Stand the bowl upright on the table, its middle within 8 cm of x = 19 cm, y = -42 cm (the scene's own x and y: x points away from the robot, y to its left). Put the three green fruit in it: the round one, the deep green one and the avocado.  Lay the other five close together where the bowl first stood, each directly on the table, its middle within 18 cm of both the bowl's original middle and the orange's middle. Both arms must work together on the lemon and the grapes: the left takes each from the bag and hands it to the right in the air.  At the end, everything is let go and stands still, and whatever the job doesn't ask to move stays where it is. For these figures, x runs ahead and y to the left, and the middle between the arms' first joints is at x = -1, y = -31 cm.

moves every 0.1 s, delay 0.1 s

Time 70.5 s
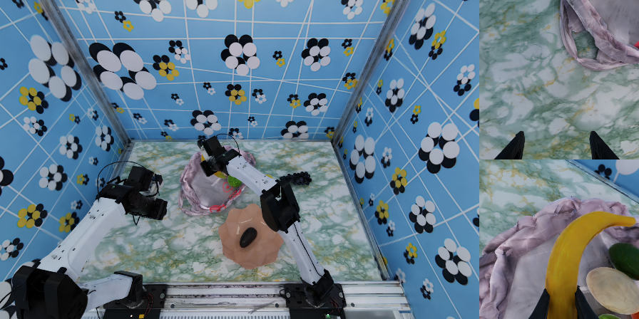C550 R463694405461578550579500562021 L422687345504596528599501483064

R500504500
R500504500
R500504499
R500504499
R506503502500502500490 L505500503500499499525
R512504505500504500490 L509500506500498498525
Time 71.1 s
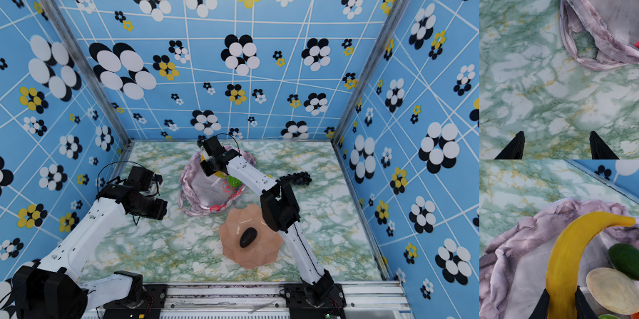C550 R463694405461578550579500562021 L422687345504596528599501483076

R524503510500508500490 L518501512499496497512
R535500516500513500490 L525503517498494496500
R544493521501516501490 L531504520498492495500
R547485523503518502490 L532504521498490495500
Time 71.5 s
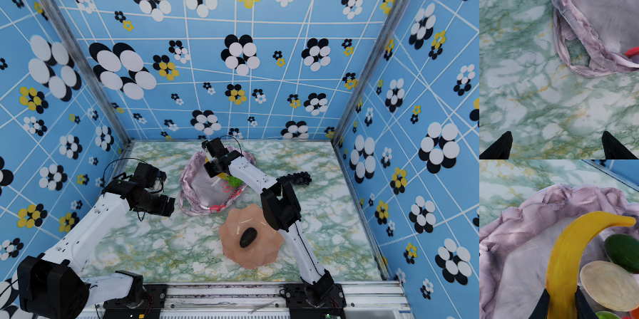C550 R470700408466580549583501556021 L428687350506596528599498485089

R546479521504518502490 L532503521498489495500
R544475521505518502490 L531503522498488495500
R543475521505518502490 L530504521498488495500
R544478520505519502490 L530505521498488495500
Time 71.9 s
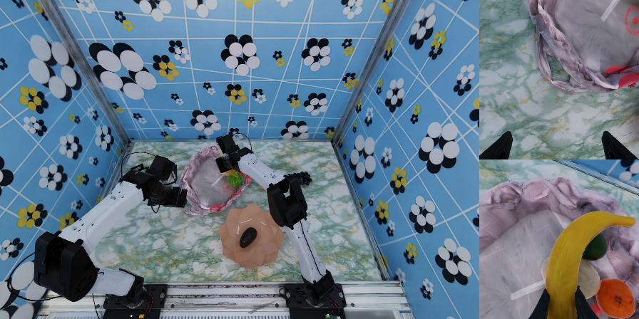C550 R483699414474580554591501542021 L439687357510596528599492493089

R546482519504519501490 L531505520498488496500
R547483518504519501490 L532505520498488496500
R547482518504519501490 L531505520498488496500
R547482518504519500490 L530505520498488496500
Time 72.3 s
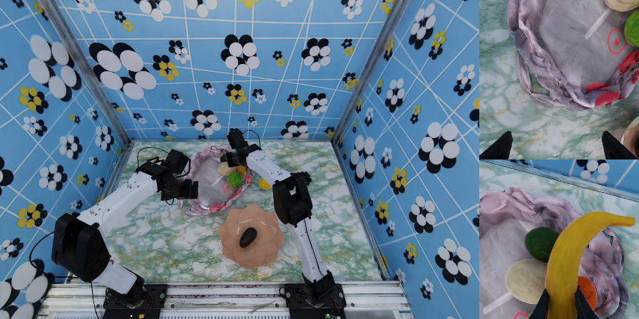C550 R496699420484580558596501526021 L449687364512595528599487502089

R548481518504519500490 L529506520497488496500
R548481518503519500490 L530506520497488496500
R548481518503519500490 L530507519497489496500
R547483518503519500490 L531508517496489496500
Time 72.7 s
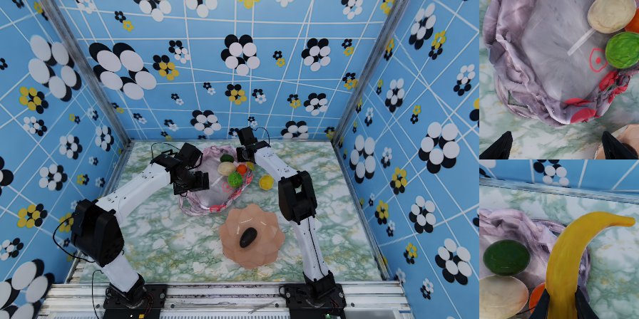C550 R509696427493578562600501510021 L459687372515595529598481511089

R548492516501518499490 L531509516496489497500
R548499514499518498490 L531509516495489497500
R547509514498519498490 L530510514495490497500
R546518513497520498490 L529510513494490497500
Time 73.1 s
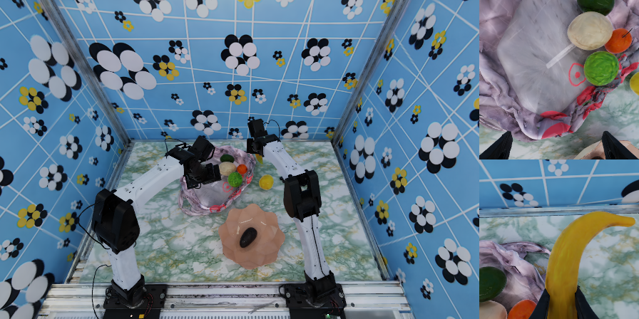C550 R522691434502576565600503494021 L470686380518594530595476520089

R538530509497516497490 L528511512494490497500
R531537506497512497490 L529512512494490497500
R520541502498508498490 L528514511493490498500
R513543501499506498490 L526516509493491498500
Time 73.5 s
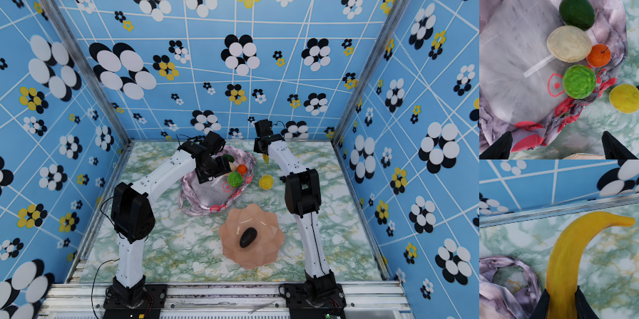C550 R531699436510578562598502483021 L479686387520593531592471528089

R509537501500505498490 L519516504493493499500
R507529503501504498490 L515518501493493500500
R507522503502504498490 L513518500494494500500
R507518502502503498490 L513519501494495500500
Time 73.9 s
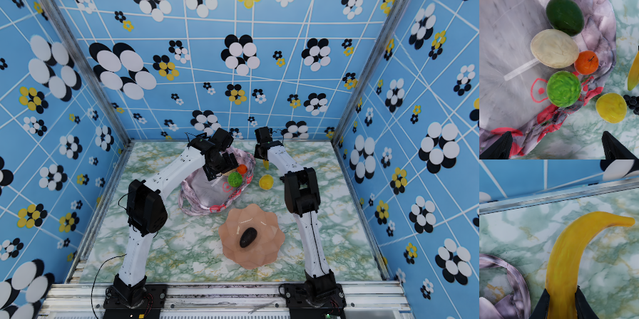C550 R532708436510579561598501482021 L485687392522592531588468534089

R507519501501503498490 L512520499494496501500
R507516500500503498490 L508517497495497502500
R507515500500503498490 L506518496495498502500
R507516499500503498490 L504518495495498502500
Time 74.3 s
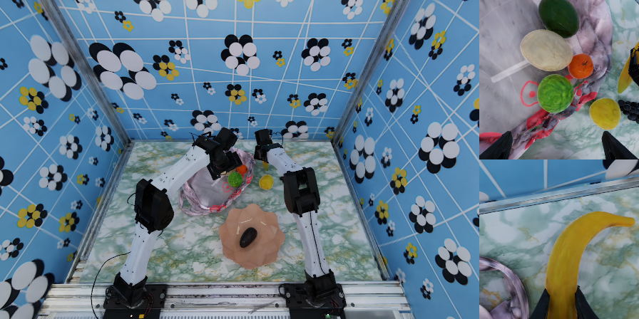C550 R531711437510578562598502482021 L488689393522593531587467537089

R507519498499503498490 L505520497496498502500
R508520498499503498490 L505522497496499502500
R508520498499503498490 L506521498496499502500
R508517498499503498490 L506519498497499502500
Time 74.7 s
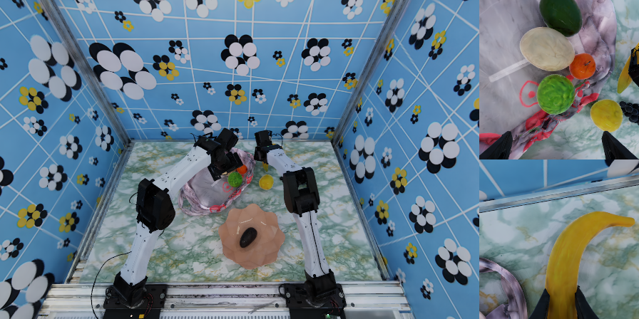C550 R531713437510578562598502482021 L489691394521593530587468538089

R507514498499503498490 L506517498497500502500
R507512498499503498490 L505514497497500502500
R508511498499503498490 L504512497497500502500
R508512498499503498490 L503513496497500502500
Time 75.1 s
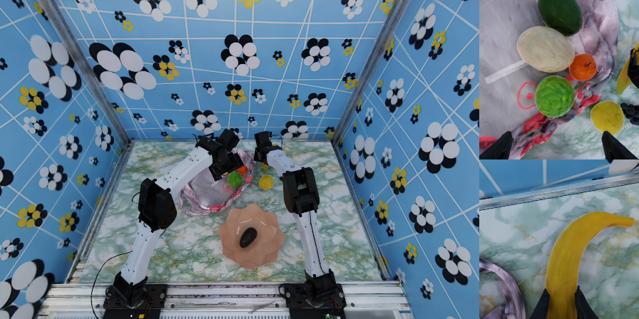C550 R531714437510577562598502482021 L490692395522593530587467538089

R508512498499503498490 L502514494496500502500
R507511498499503498490 L501513494496500502500
R506507498499503498490 L500511495497499502500
R504502499 L499506496
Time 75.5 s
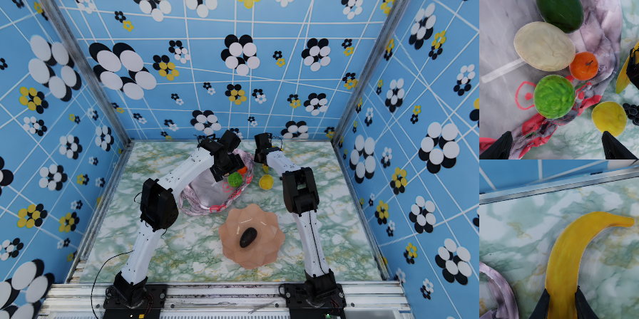C550 R533717436512578561598501480021 L490695393521594528587469538089

R502499500 L499502498
R501498500 L498501499
L498502499
L498501499
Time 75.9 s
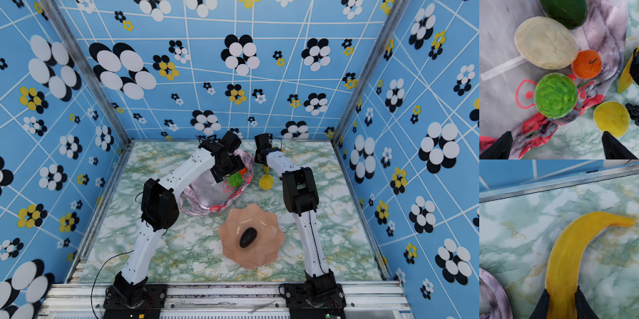C550 R533717436514578561598500478021 L490695393520594528587470539089

hold
hold
L500497501
L500498501
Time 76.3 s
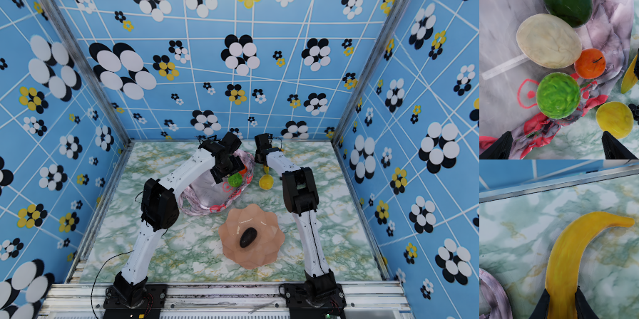C550 R533717436514578561598500478021 L490696393520594527587471540089

L500498501
L499498501
L500498501
L500497501
L500496502
L501496501
L501496501
L501496501
L501497501
R500499500500500500521 L502502503
R500499500500500500521 L503507505
R500495498500500500518 L506520508
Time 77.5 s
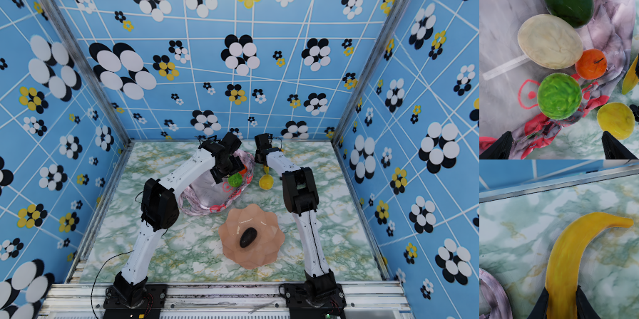C550 R533717436514578561598500478040 L490696393520594527587470540089

R499490497 L508533511
R498479493 L509546512
R497467489 L509555512
R496454485 L508553511
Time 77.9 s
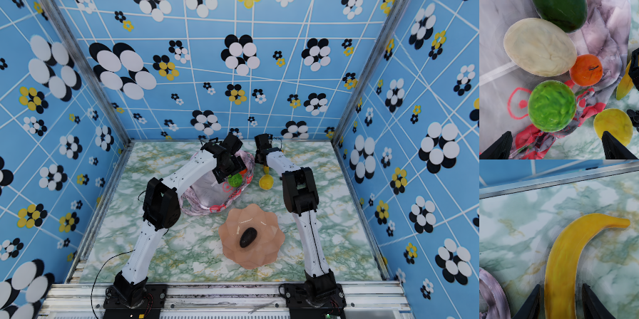C550 R534717435514579559598499478041 L493703396521593529587469539089

R495443482 L507545510
R498443478502499501500 L505530507
R498451473500498500500 L503519505
R500465467496496500500 L502512503
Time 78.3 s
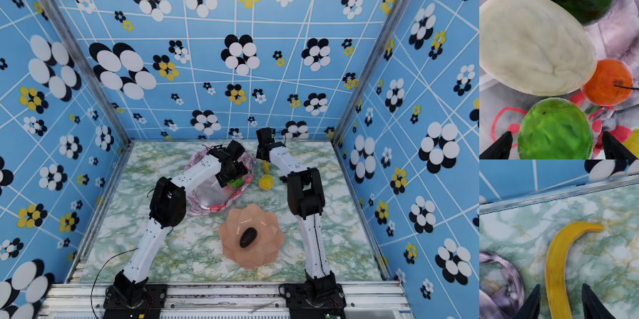C550 R535701430514578561597500478041 L494711398520594528587470539089

R501474465494495500500 L501511502
R503482463492493500500 L500512501
R504486462491491501500 L500512501
R504488461492490502500 L500511500
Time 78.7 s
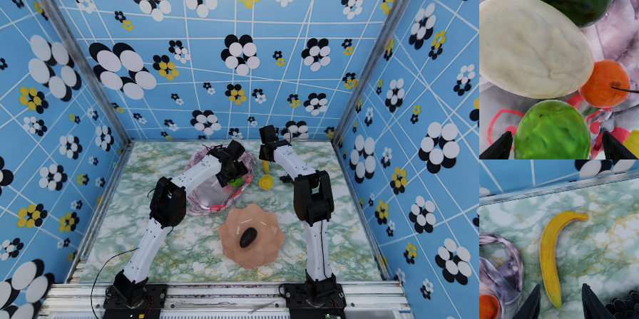C550 R537695420513582557598498481041 L494712399520594528587469539089

R505490461492490502500 L500509500
R508490462492490502500 L500504500500500500460
R507490463492490502500 L500500501500500500460
R506491462492490502500 L500499500500500500460
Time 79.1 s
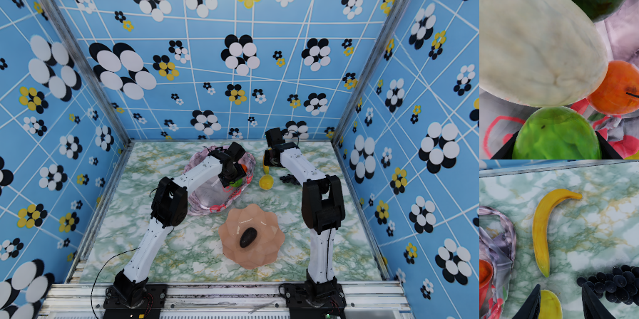C550 R541693409509586550599497488041 L494715399520594528587470539060

R506492461492490503500 L499499500500501500460
R506493461492489503500 L499499500500500500460
R507493461491489503500 L500499500500500500460
R506494461491489502500 L500494499
